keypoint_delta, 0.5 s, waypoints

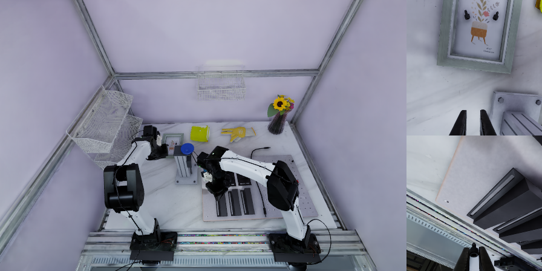R 49 772 280, -1 93 -37, 80 23 55, 8. L -241 771 519, 12 92 38, 98 -18 13, 15. Camera 879, -2 76 65, 100 3 0

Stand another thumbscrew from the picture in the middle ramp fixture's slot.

R493507485527507516507502515 L503509582487512477481509462
